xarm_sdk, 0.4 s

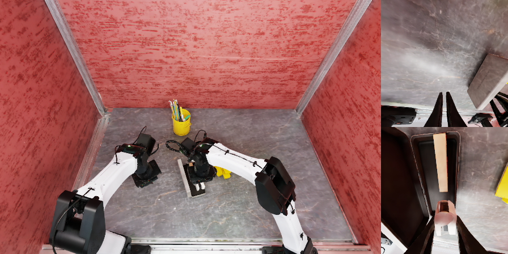R 271 23 61, -4 4 -100, 28 -96 -5, 33. L 255 215 98, 8 -15 -99, 51 -85 17, 5. Camera -103 68 888, 63 -1 -78, 1 -100 1
right.set_servo_cartesian([270.8, 22.9, 61.4, -176.9, 1.4, 16.2])
right.set_gripper_position(308)
left.set_servo_cartesian([254.9, 215.3, 98.5, 170.3, 0.6, 30.8])
left.set_gripper_position(44)

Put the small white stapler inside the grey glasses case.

right.set_servo_cartesian([271.7, 28.1, 62.5, -177.3, 0.6, 16.4])
right.set_gripper_position(271)
left.set_servo_cartesian([254.7, 215.4, 98.2, 170.4, 0.6, 30.8])
left.set_gripper_position(33)
